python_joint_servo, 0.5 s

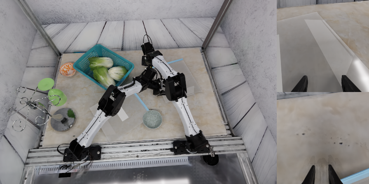R joints 21 157 144 -48 10 24, 605 -114 32, 53 -1 -85, -10 -99 -5, 23. L joints -44 157 120 -5 47 33, 373 -223 15, -14 -88 -46, -99 16 -1, 51. Camera -96 2 912, 46 -3 -89, -6 -100 0
right.servo_j([0.375, 2.737, 2.510, -0.835, 0.173, 0.424])
right.gripper.move(0.023)
left.servo_j([-0.766, 2.733, 2.096, -0.088, 0.826, 0.584])
left.gripper.move(0.051)

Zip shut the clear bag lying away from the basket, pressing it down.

right.servo_j([0.328, 2.497, 2.242, -0.814, 0.144, 0.303])
right.gripper.move(0.024)
left.servo_j([-0.769, 2.652, 2.032, -0.117, 0.816, 0.611])
left.gripper.move(0.050)
